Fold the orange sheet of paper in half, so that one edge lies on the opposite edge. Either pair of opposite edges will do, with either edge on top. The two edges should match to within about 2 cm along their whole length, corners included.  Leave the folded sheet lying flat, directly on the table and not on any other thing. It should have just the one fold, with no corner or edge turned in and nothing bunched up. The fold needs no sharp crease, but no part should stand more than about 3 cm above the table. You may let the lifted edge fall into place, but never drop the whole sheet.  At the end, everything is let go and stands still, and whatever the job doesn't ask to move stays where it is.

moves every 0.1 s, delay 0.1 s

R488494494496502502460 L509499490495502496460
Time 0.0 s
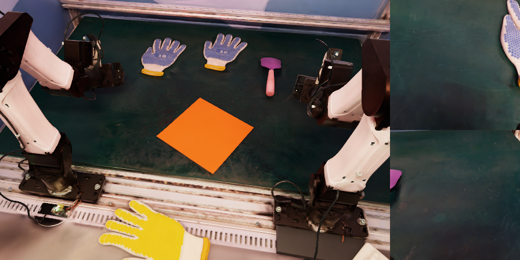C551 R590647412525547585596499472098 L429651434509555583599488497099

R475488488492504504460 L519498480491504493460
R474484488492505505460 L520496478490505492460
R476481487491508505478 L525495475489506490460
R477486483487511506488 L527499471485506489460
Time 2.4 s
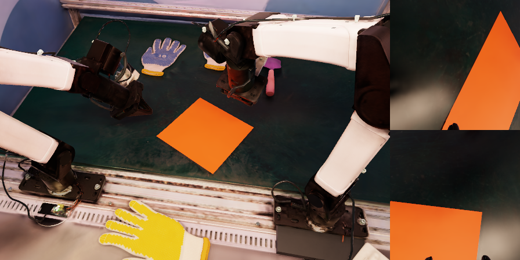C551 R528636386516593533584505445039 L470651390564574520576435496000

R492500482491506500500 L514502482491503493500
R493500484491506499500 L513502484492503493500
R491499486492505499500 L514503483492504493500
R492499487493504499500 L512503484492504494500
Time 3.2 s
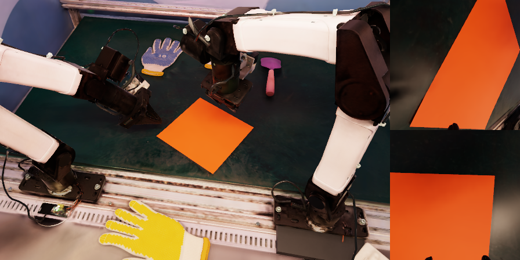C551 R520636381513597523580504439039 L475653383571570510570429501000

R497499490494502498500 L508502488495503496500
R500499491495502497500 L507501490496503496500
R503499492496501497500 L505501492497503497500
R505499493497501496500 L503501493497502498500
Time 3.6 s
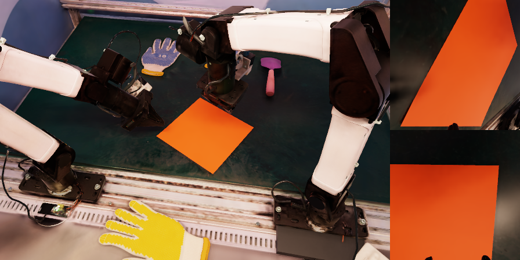C551 R517636380512597520579503438039 L477653382573568507569427502000

R506498494497501496500 L502501493497502498500
R506498494497501496500 L502501493498502498500
R506498494497500496500 L502501493498502499500
R505499495498500497500 L501501495
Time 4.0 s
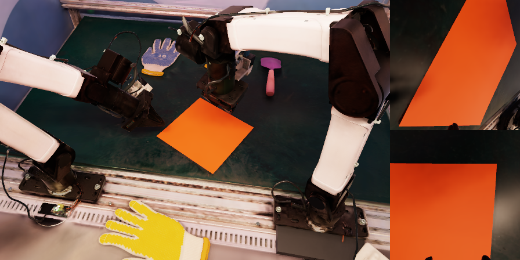C551 R518636379513597519578502438039 L477653381573568506568427502000

R504499496 L501500497
R502500498
hold
hold
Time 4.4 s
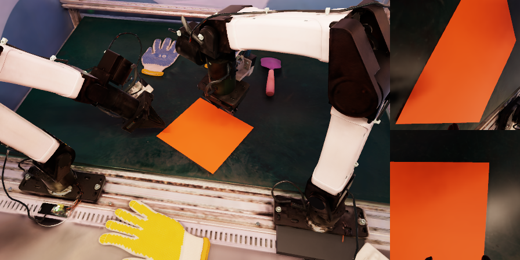C551 R519636378515597517578499438039 L478653381574567505567426502000

hold
hold
R505513496497500502500 L502501498
R510526490494500505500 L505502497
R514537484491501507500 L507503497
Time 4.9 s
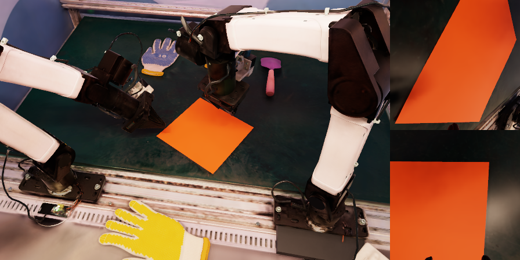C551 R519639377515598515578498438039 L478653380574568504568426502000

R515538483490501510500 L507504499
R509533487492500513500 L507504501
R505530489494499514500 L507504503
R500519494496499512500 L505502504502498500500
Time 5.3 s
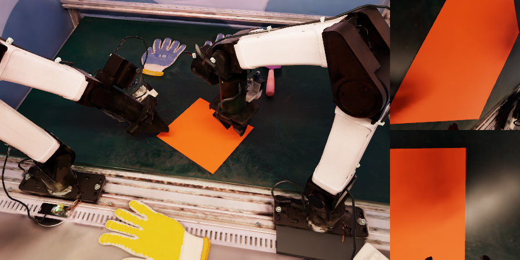C551 R526652370510599503577494436039 L481655377574568501568426502000

R498516497498499510500 L504503505503498500500
R496515500499499509500 L505503505503498500500
R500518498498499508500 L505504504503498500500
R501518497498499506500 L505503504503498500500
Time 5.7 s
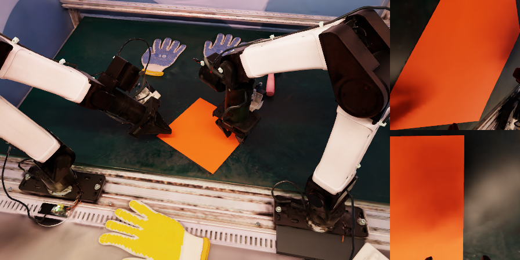C551 R526657369504600500577497436039 L482656377574567501567426502000

R501515498499499505500 L505504505503497500500
R500514498499499504500 L506504504503497501500
R501513499499499503500 L506505504503497501500
R502513498 L506505505503497500500
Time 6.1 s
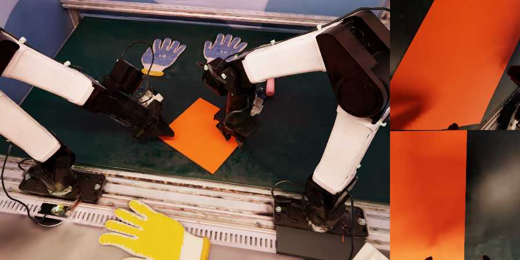C551 R525660370501600500577500437039 L484657375574568500568426502000

R503513498 L505506506503497500500
R503513497 L506506505503498500500
R503511497 L505503506503498500500
R503508497 L503500507503498500500
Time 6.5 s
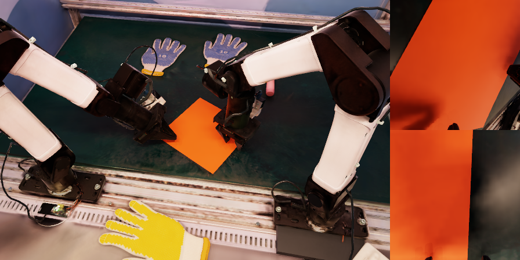C551 R525662370500600501577500437039 L486660375573568500568427502000

R503506497 L501499508503497500500
R504506497 L501499507503497500500
R504506496 L501499507503497500500
R504506496 L501499507503498500500
